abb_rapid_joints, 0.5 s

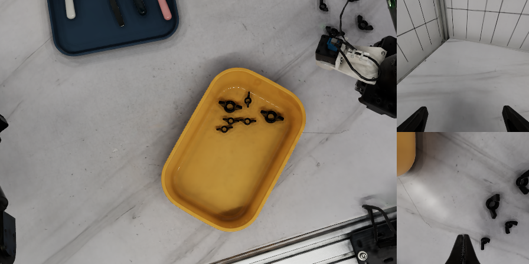R joints -2 82 51 -52 -7 -50, 254 -287 62, 12 12 -98, 77 -64 1, 3. L joints -3 91 24 48 -22 -9, 395 349 99, 89 33 -32, 35 -94 3, 91. Camera 156 8 772, 14 -3 -99, -29 -96 -1
T_ROB_R: MoveAbsJ [-1.6,82.4,50.9,-51.7,-7.4,-50.3], vmax, fine, tool0;
T_ROB_R: g_MoveTo 3.2;
T_ROB_L: MoveAbsJ [-2.8,91.0,24.0,47.5,-22.0,-9.0], vmax, fine, tool0;
T_ROB_L: g_MoveTo 91.4;

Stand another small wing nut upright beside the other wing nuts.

T_ROB_R: MoveAbsJ [-4.2,87.9,45.7,-41.5,-10.3,-58.0], vmax, fine, tool0;
T_ROB_R: g_MoveTo 0.0;
T_ROB_L: g_MoveTo 91.6;
